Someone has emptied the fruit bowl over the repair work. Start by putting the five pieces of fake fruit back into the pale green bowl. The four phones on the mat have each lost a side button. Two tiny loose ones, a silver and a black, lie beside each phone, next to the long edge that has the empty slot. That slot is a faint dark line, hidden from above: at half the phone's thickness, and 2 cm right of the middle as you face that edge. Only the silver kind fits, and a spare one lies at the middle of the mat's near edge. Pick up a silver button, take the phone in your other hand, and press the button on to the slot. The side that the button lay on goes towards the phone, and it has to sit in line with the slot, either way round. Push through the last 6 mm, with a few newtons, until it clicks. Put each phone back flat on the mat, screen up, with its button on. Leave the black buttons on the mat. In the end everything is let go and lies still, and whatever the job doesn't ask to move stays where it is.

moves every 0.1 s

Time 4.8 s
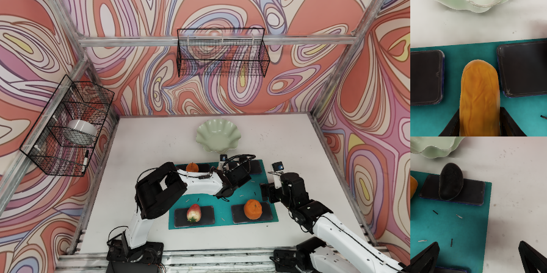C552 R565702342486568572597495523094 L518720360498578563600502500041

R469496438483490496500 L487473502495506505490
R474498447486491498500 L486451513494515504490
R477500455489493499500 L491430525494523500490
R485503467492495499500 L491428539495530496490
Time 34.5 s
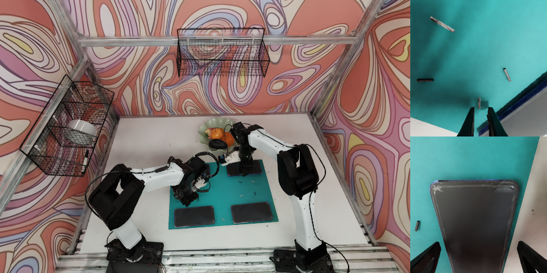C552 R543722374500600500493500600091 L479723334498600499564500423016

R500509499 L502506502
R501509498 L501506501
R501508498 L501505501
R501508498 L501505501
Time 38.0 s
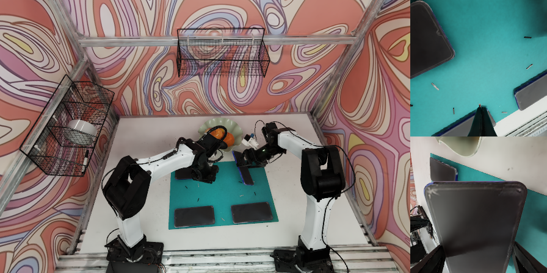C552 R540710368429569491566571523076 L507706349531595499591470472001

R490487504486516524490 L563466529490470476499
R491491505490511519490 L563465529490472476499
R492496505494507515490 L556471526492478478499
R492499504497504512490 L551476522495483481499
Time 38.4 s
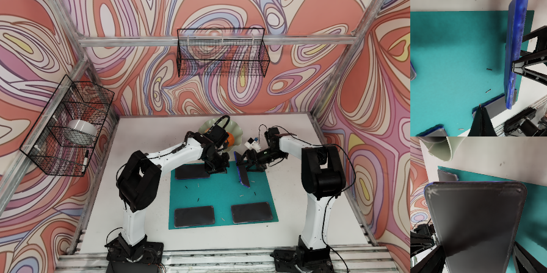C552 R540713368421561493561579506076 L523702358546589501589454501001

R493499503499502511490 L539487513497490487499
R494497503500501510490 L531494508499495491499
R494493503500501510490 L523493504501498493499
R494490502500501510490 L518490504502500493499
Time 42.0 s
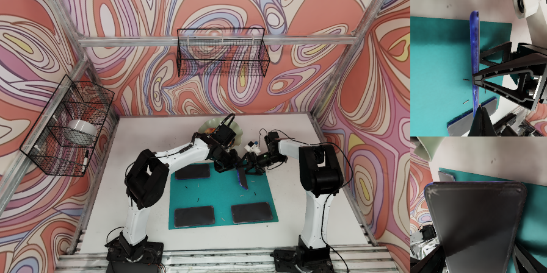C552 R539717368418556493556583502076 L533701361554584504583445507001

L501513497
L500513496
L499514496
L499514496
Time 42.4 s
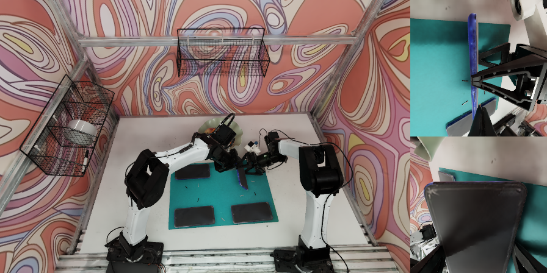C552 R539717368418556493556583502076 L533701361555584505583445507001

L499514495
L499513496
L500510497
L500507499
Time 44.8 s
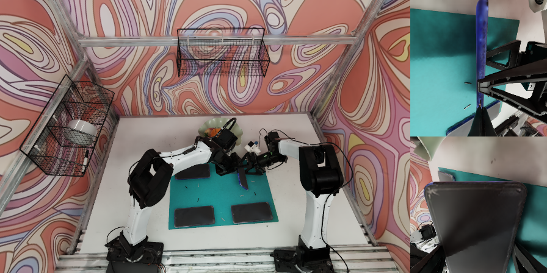C552 R539717368418557493557582503076 L534706360554584503584446508001

L501541484494503507499
L500548480493503508500
L499555477492504510499
L496554476491503511499
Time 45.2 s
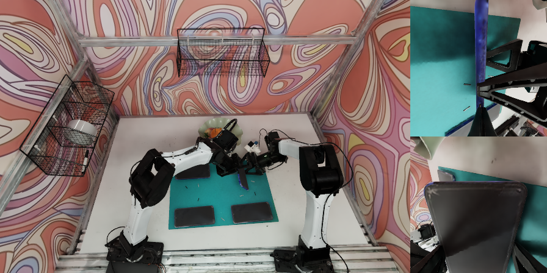C552 R540717368418557493557582504076 L535707360554584503584446508001

R499499501 L496555475491504511499
L496551478492503510499
R499499501 L496547480492503510499
L498535486495502507499
L500523493497501504499
L501516496498500503499
L502508500500500501500
L503507500
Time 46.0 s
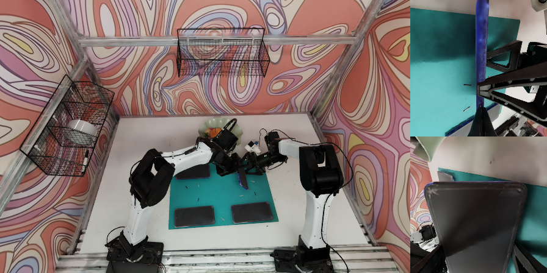C552 R540717368418557493557582502076 L535707360554584503583446508001

L503507500
L504507500
L504507499
L504507499
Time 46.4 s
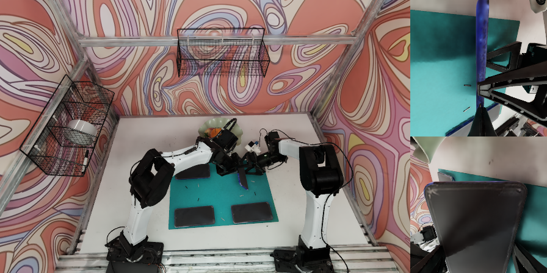C552 R540717368418557493557582501076 L535707360554584503584446508001

L504507499
L504507499
L504507499
L504507499
L504507499
L503505499
L502503499
L499499500500501500532
L497496500500501500532
L497493500500501500521
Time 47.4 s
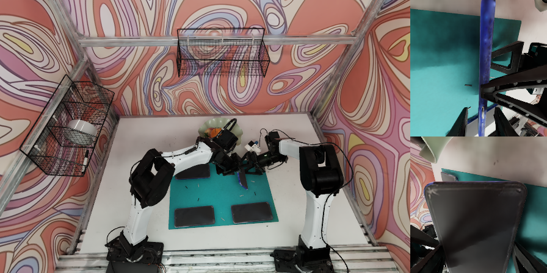C552 R539716368416554493554584502076 L534707360554584503584446508031

R501502500 L495491500
R502504500500500496490 L494488500
R502504500500500496490 L493486500
R502504500500500496490 L495484500
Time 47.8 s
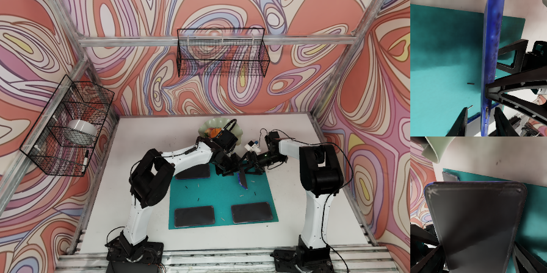C552 R539715368416554493554584502076 L534708359552585502585448509031

R502504500500500497490 L496483500
R502504500500500497490 L496481501502501498500
R502503500 L497481501502501497500
R502502500 L497480502502501497500
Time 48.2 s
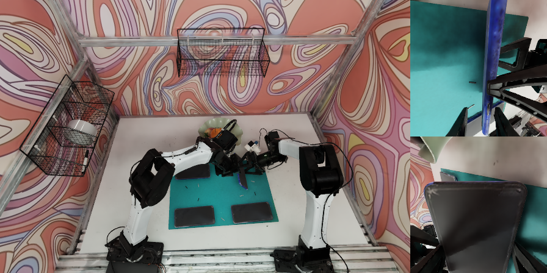C552 R539716368417556493556583502076 L533708359552586501585448509031

L497480502502501497500
L497480502502501497500
L498480502502501497500
L498480502502501497500
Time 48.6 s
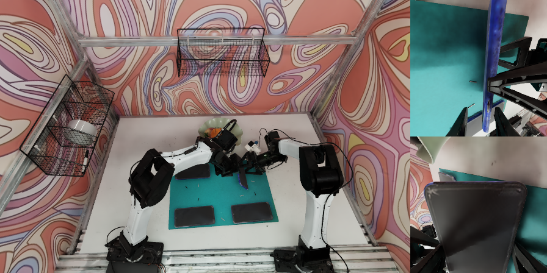C552 R539716368418557493556582502076 L533707359552586501585448509031

L499482502502501497500
L500486503502501497500
L501492502
L502497501
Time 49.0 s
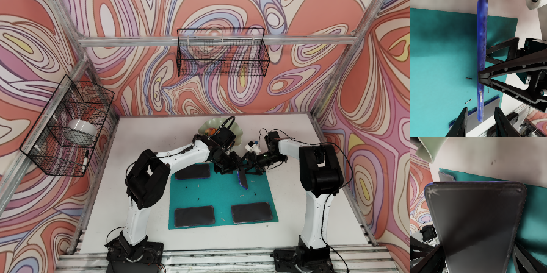C552 R539716368418557493557582502076 L532703359554584502584446507031

hold
hold
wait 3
L498499499500500501500
L495497498
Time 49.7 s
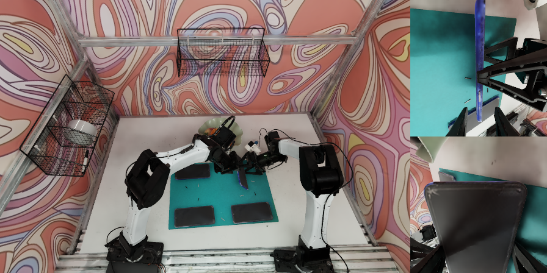C552 R539716368418557493557582502076 L532703359554584502584446507031

R500496498499500500490 L483498490506511506500
R500492497498500500490 L471499483513522511500
R501481495499498498490 L457507470520535517521
R502470494502496496490 L448519460523544523522
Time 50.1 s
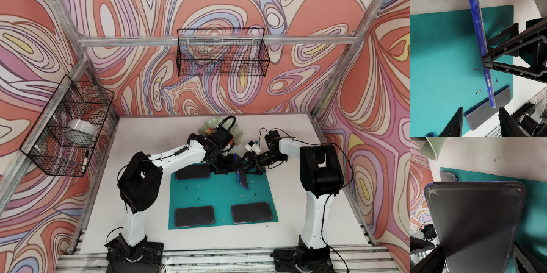C552 R539714368418557492557582502076 L525700355549587502586452483047

R506468496514486487490 L444528453522550526529
R509471497525477478490 L445531451521554527519
R510480499532469473490 L445531450518556526527
R512488498533464469490 L444529451516556526519
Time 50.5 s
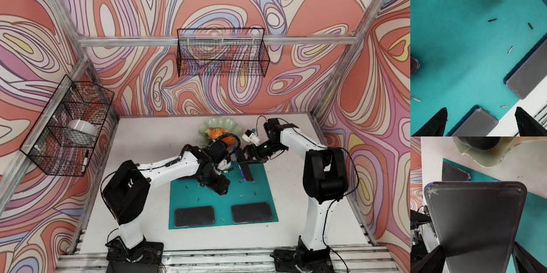C552 R540702370430572494565567536076 L511706339529596500571478433083

R514500499531461468490 L446526454512554524513
R516508501529458467490 L448525456509552524500
R517513503526456467490 L453523461506545521500
R517516506524455466490 L457522465504540519500
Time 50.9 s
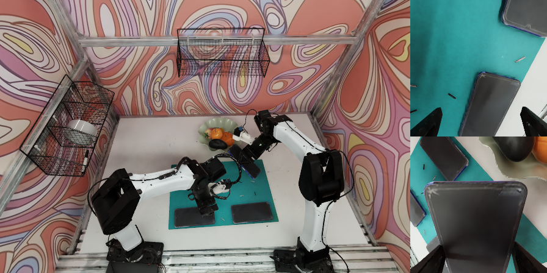C552 R540699371455589497554530578076 L499711326512599499533495406091

R516525508520454466490 L464519473502530516500
R516537509516454465490 L470516478501523513500
R514550509511458467490 L477513485500514511500
R513556510508462469490 L481511489500509509500
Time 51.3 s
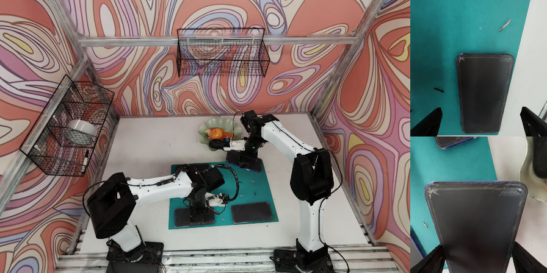C552 R541705372481598499517504598076 L494714320505600498511498401091

R511552509505471476490 L484509493500505508500
R509547508504478481490 L485509494499503507500
R510538505502487486490 L486509494499501507500
R511533501500493489490 L486509494499501507500
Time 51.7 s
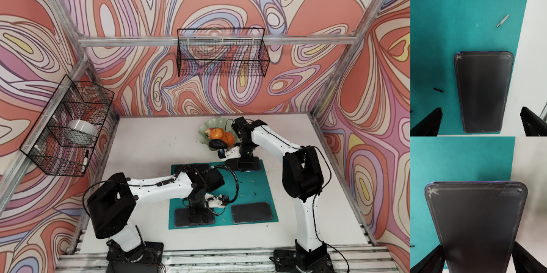C552 R540713374493600501496499600076 L493714320504600498509498400091

R511528499499497490490 L488508495499500506500
R511524499498499491490 L492505496500500504500
R510522498498500492490 L495504498
R510521498498500493490 L498502499
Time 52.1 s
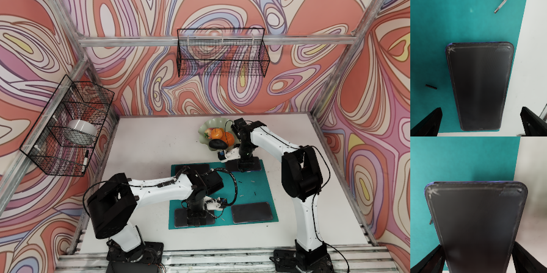C552 R541715374495600502493498600076 L490716319500600498508498400091

R510520498498500493490
R510520498498500493490
R508518497497500494490
R506512498498500495490
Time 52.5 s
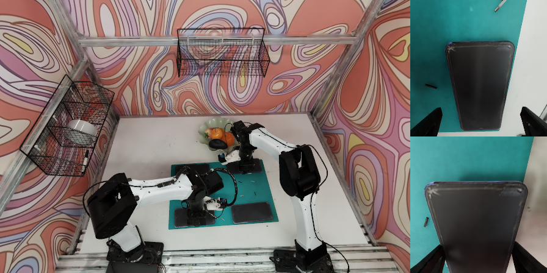C552 R542720373499600500493500600076 L490716319500600498508498400091

R502508501500500498490
R500506503
R499509501
R500512499
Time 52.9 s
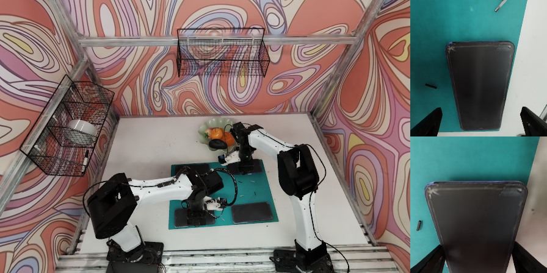C552 R543722374501600500493500600076 L490716319500600498508498400091

R500511498
R500507499
R499502501500500500514
R499500500500500500511
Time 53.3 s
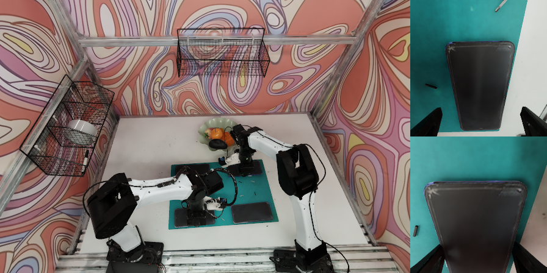C552 R543725373501600500493500600082 L490716319500600498508498400091

R500492499499500500509
R500483496
R506473488499509501500
R512464481500517501500
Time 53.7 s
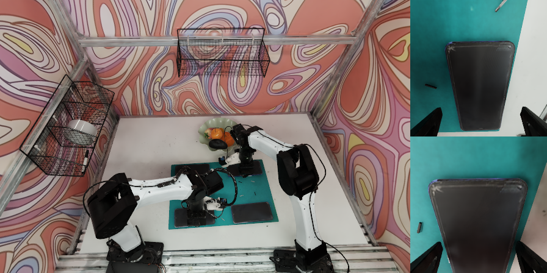C552 R544723372502600499495501600087 L490716319499600498508498400091

R520471472501525502460
R525481466502529503460
R526495466501526502460
R523503474500522501467
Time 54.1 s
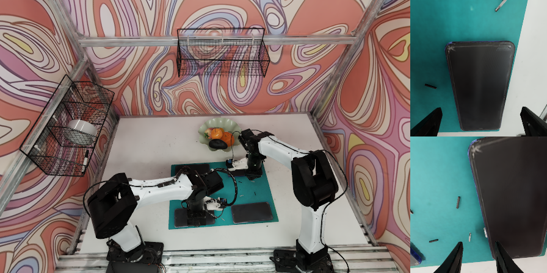C552 R552719359502600497517503599030 L490716319499600498508498400091

R513501487501515501476
R506497495502510502492
R502493501503507502500
R502492502503505502500
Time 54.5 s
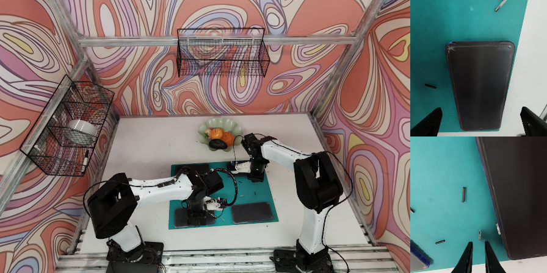C552 R554721357503600496524503597014 L490716319499600498508498400091

R502491502503504502500
R502492501502503502500
R502492501502503502500
R502492501502503502500
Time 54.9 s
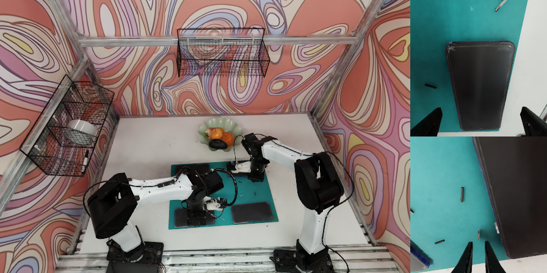C552 R554720357502600497525502597014 L490716319499600498508498400091

R502493501502503502500
R500495501
R499499500
hold
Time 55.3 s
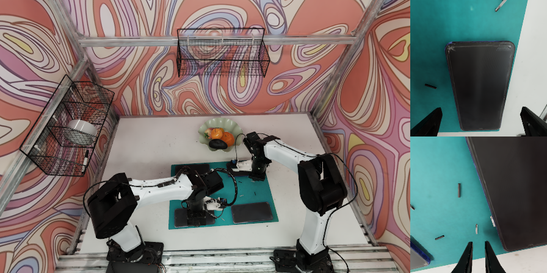C552 R555719357501600499527501596014 L490716319499600498508498400091

hold
hold
hold
hold
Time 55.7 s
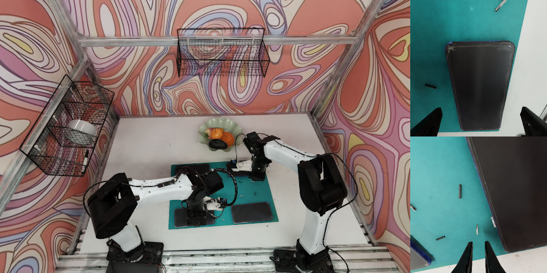C552 R554719357501600499527501596014 L490716319499600498508498400091

hold
R500504500 L500503499
R500507500 L500506499
R501511499 L500511499
R501513499499501499500 L499515498
R501513500 L500516498500501500500
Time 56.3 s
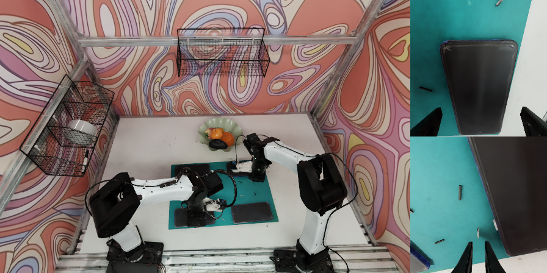C552 R554720357500600499528501596014 L490718318498600498508498400091

R500512501 L501512499
R501513500 L502510500
R501514499 L502510500
R501514498 L501511500
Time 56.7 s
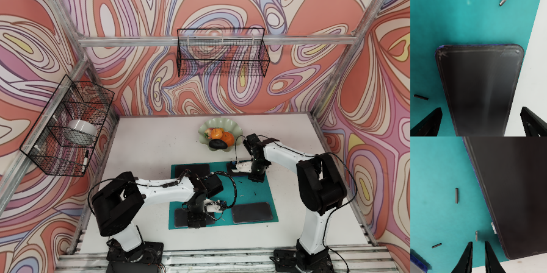C552 R554722357500600500528500596014 L490721318499600498508498400091

R501513499 L500509499
R501512498 L500507499
R501511498 L500506499
R502510498 L500505499
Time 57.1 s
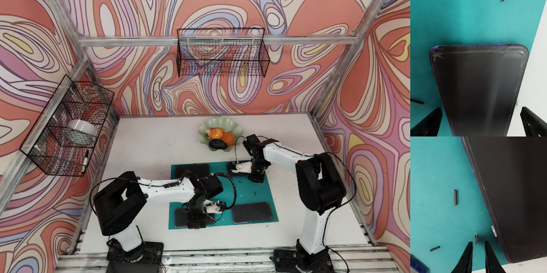C552 R554722357500600500528500596014 L490723318499600498508498400091

R501510498 L500504499
R501510498 L500503499
R502508498 L499503499
R501504499 L499503499
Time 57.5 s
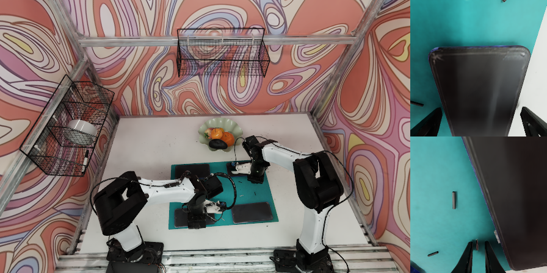C552 R554725357501600498528501596014 L490723318499600498508498400091

L499502499
hold
hold
hold
L500501500499500500467
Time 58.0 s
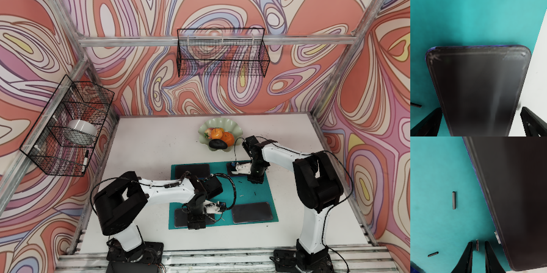C552 R554725357501600498528501596014 L490724318499600498508498400091

L500500500499500500467
L500500500499500500482
L500500500500500500482
L500500500500500500482
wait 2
R500500500500500500485 L500497500
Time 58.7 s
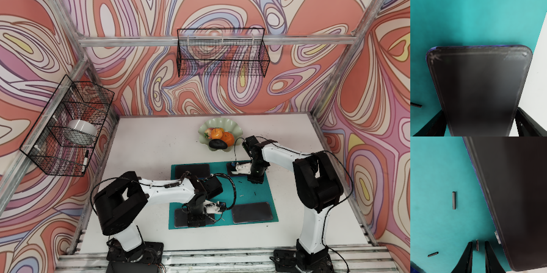C552 R554725357501600498528501596009 L490724318499600498508498400076

R500501500500500500485 L500494500
R500500499 L502483501501501499490
L504471502502501498490
R502493495498500500500 L513463509512508492490
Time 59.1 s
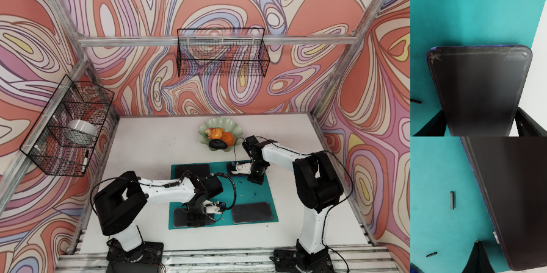C552 R554725357501600499528501596000 L490722318498600498507498400076

R503486492496500499500 L523457516523514485490
R501473488494501499500 L530455519534520480490
R498461487494502500500 L534457521540523477490
R477456482490508506500 L534460520544522478490
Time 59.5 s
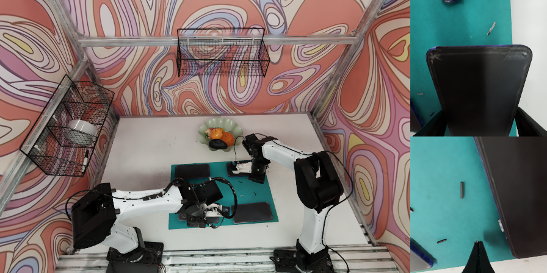C552 R555720355503600493530506595000 L495712319516596523487525404076

R457456472486513511500 L537459521547521478490
R437456464480517515500 L539460520549518478490
R428459457476518516500 L539459520549516477490
R426464456472519515500 L535462518544512479490
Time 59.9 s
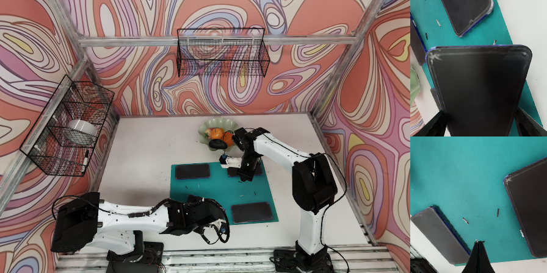C552 R536708349488597480540523589001 L500712319535579550467560427076

R428468456470519513500 L532463516540509480490
R430471461472517512500 L530466513532506481490
R433471466475515512500 L526471510524503482490
R445477471480512509500 L521479510516500484490
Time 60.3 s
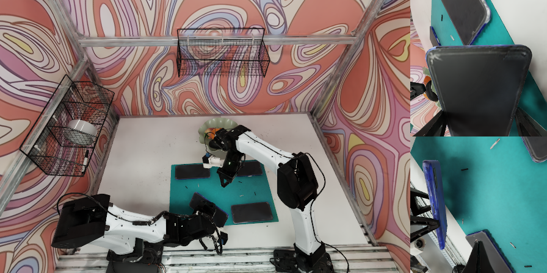C552 R517703341476590464547543577001 L504712320545565562461576448076

R457484474484509507500 L517485509511498485490
R471495478489506505500 L515487509508497487490
R480504481493503504500 L513488508507497488490
R487505487495502503500 L513485507506496488490
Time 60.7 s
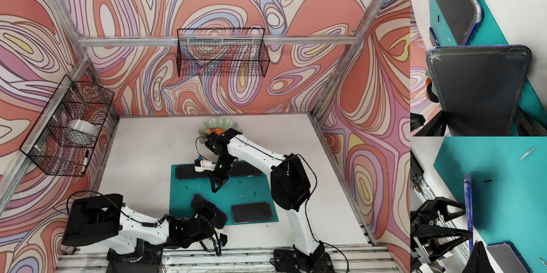C552 R507702335471585456551552568001 L504716320546561564461579453076

R491503490497501503500 L511486506505497489490
R492498495498501504500 L506492504503497493490
R493497495498500504500 L501498502501498496490
R493495495498500504500 L501498502501498497490
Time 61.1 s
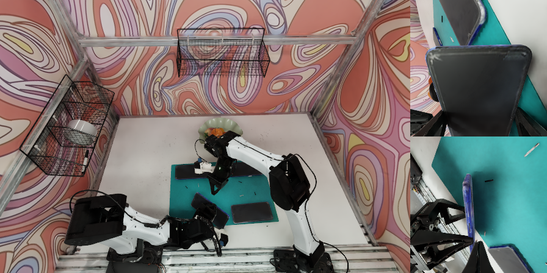C552 R507704333471585455552553567001 L505716321547559566463581455076

R493495495498499504500 L501497502500499497490
R493495496499499504500 L501498502500499497490
R493495496499499504500 L501498502500499497490
R494495496499499504500 L502498500500499497490
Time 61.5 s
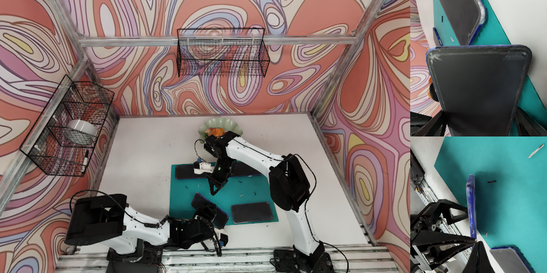C552 R506703333470584454551555566001 L505716321547559566463581455076

R496496497 L502498500500499497490
R498497499 L501498501500499497490
R500498500 L501498502500499497490
L501498501500499497490
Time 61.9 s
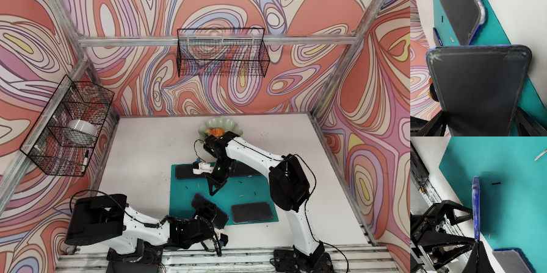C552 R505703332468583453550556566001 L505716321547559566463581455076

L501497501500499497490
L502498500500499497490
R501498500 L501498501500499497490
R501498500 L501498501500499497490
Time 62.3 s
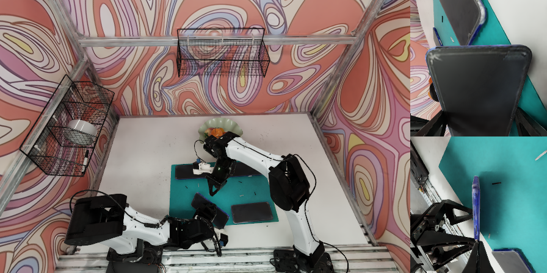C552 R505703332468583453550556566001 L505716321547558566463581455076

R501498501 L501497501500499497490
R500498501 L501498501500499497490
R500497501 L501498501500499497490
R500497501 L501498501500499497490
R500497501 L501498501
R500498501 L501498501
R500498501 L501498501
R500498501 L502497500
R500498500 L502498500
L501498501
L501498501500499497490
L501498501500499497490
